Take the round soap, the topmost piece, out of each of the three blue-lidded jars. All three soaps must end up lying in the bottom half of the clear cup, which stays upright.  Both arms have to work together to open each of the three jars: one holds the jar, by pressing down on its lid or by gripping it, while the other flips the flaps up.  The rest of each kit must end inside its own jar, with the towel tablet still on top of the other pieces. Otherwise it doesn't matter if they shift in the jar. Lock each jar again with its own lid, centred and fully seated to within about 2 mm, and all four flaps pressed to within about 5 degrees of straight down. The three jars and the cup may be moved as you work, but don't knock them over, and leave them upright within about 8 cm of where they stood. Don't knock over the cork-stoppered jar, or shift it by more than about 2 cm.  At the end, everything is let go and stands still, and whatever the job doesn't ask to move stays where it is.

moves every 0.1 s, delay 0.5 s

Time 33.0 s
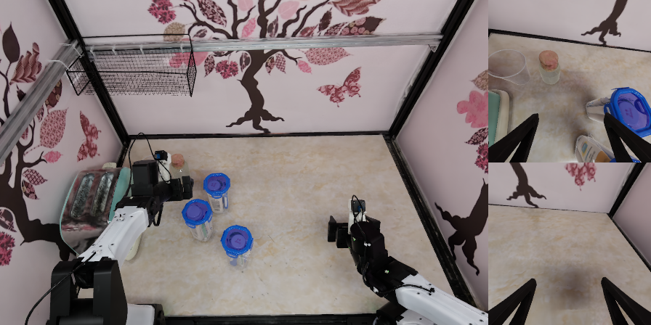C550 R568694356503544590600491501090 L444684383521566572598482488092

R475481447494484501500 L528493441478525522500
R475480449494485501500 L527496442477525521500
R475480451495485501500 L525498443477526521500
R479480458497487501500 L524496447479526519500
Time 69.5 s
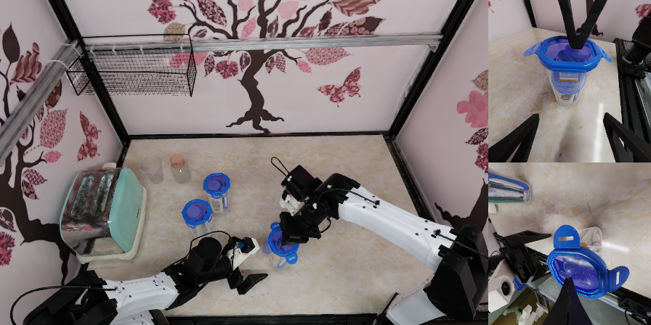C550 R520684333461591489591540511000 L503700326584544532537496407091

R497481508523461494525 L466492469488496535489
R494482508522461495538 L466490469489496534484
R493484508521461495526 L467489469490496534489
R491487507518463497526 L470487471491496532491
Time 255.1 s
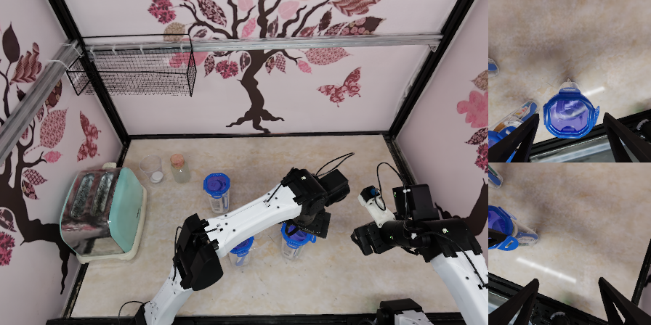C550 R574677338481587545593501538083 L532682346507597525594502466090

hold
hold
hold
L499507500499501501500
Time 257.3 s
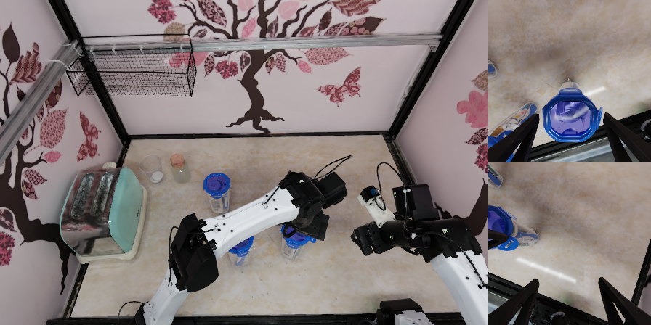C550 R574677338481587545593501538083 L532684345508596525593502464091

L498512501
L498511501498499502500
L498511501498499502500
L498511501498499502500
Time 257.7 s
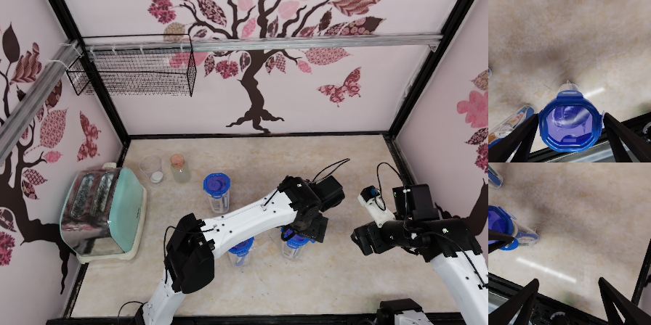C550 R574677338481587545593501538083 L532687345510596526593500463091

L498510500498499502500
L498509500
L499507500
L499505500
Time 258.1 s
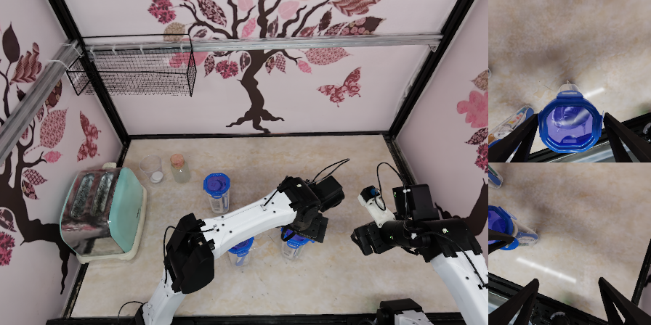C550 R574677338481587545593501538083 L532687346511596526593500463091

L499504500
L499503500
hold
L500497500
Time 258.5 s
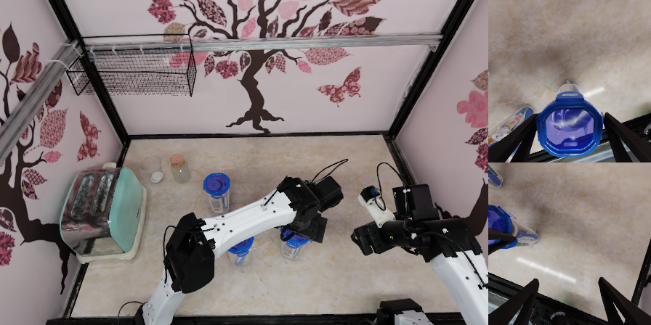C550 R574677338481587545593501538083 L532688346510596525593499464091

L500495500
L501495501
L501495501
L501495501
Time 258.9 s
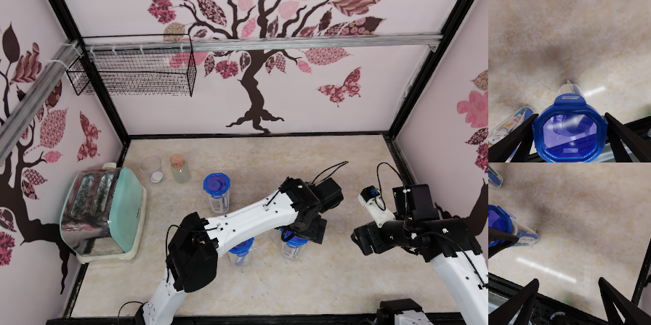C550 R574677338481587545593501538083 L532690346509597524593501464091

L501495501
L501495501
L501495501
L501496501
L501496501
L501497501
L501497501
L500498500
hold
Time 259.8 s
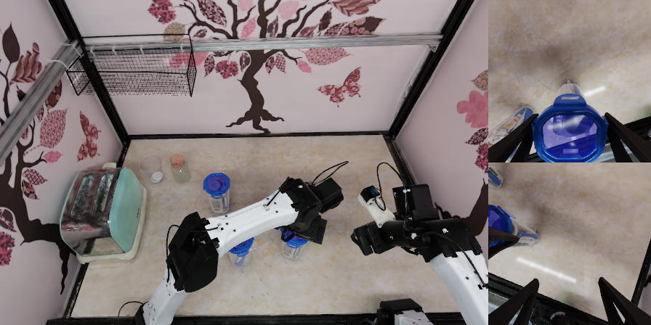C550 R574677338481587545593501538083 L532690346509597524593501464091

hold
L499499500501500500486
L499499500501500500486
L500499500500500500490
L500499500500501500490
L500499500500501500490
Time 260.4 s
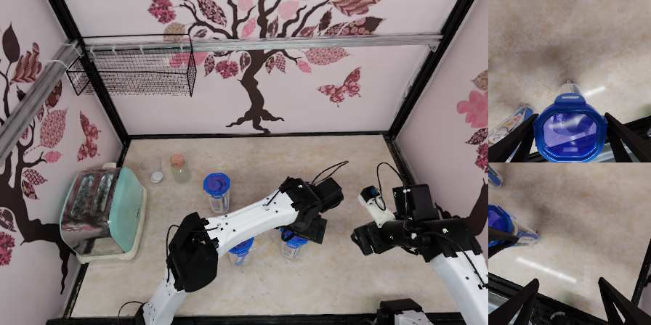C550 R574677338481587545593501538083 L532690346509597524593501464091

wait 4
L495492497499500503490
L490485494498500505490
L494475496499500502490
L500472499501500499490
L504476499502499497490
L505480497503499496490
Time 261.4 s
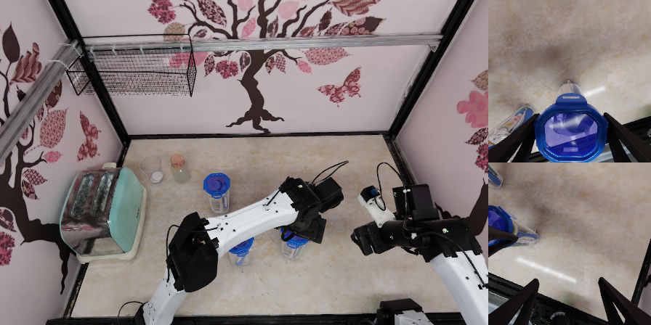C550 R574677338481587545593501538083 L531690346508597524593501464088

L500488491502499497490
L496491487502499498490
L492491480502499497490
L490491478502499497490
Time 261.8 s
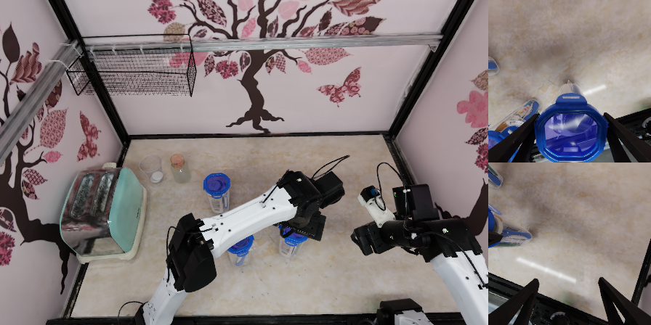C550 R574677338481587545593501538083 L530682345507597524593502464088

L488492476502498496490
L487492476502498496490
L485494475502498496490
L483494473502498496490
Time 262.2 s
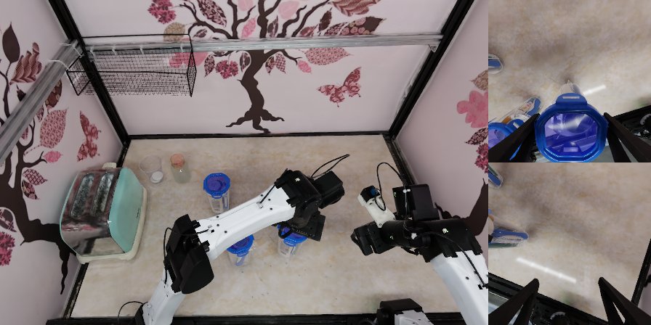C550 R574677338481587545593501538083 L528681342507597524593502464088

L480495472502498496490
L477496471502498497490
L474496471502498497490
L471497472502498498490
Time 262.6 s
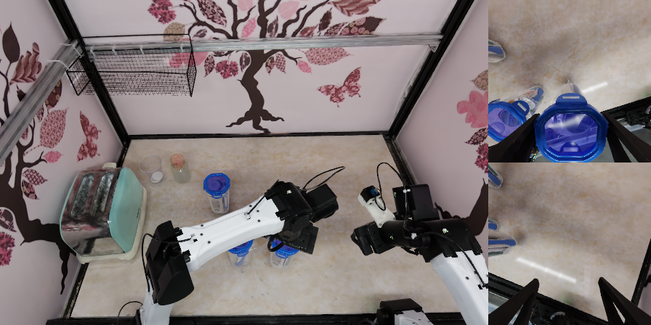C550 R574677338481587545593501538083 L521680334506597523593503464088

L467498473
L464499474501499499490
L461499478501501500490
L458500481500502501490
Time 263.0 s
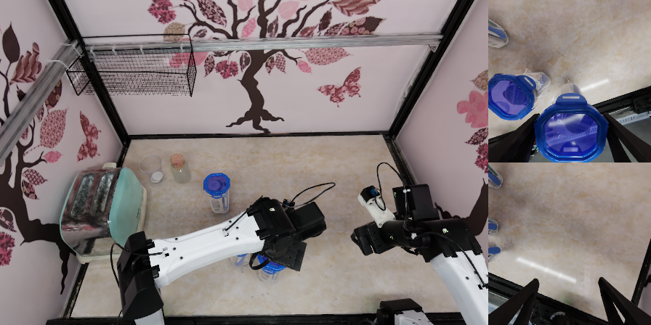C550 R574677338481587545593501538083 L512679323506597523593503464088

L455501487500505501490
L454502492500507501490
L456502501500509501490
L459502510499509501490
